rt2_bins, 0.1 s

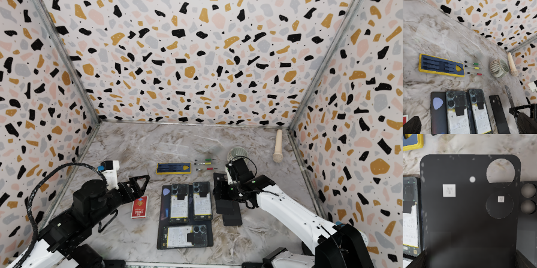R 255 -146 100, 34 30 -89, 5 -95 -31, 78. L 238 166 212, 81 -45 -38, -11 -75 65, 94. Camera -99 -40 831, 68 -1 -74, 1 -100 3

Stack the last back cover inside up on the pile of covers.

0 128 123 120 117 128 128 91 131 134 127 142 126 125 27
